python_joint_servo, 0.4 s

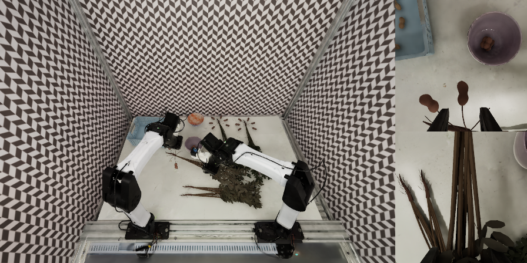R joints 50 103 88 -56 -6 -18, 253 22 149, 13 32 -94, 93 -37 0, 51. L joints -20 94 85 -57 -3 -6, 369 187 180, 38 -9 -92, -22 -98 0, 33. Camera -115 55 888, 63 2 -78, 0 -100 -2
right.servo_j([0.872, 1.789, 1.541, -0.971, -0.103, -0.306])
right.gripper.move(0.051)
left.servo_j([-0.342, 1.639, 1.481, -1.003, -0.049, -0.109])
left.gripper.move(0.033)

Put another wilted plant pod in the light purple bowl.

right.gripper.move(0.047)
left.servo_j([-0.337, 1.663, 1.463, -0.967, -0.049, -0.107])
left.gripper.move(0.034)
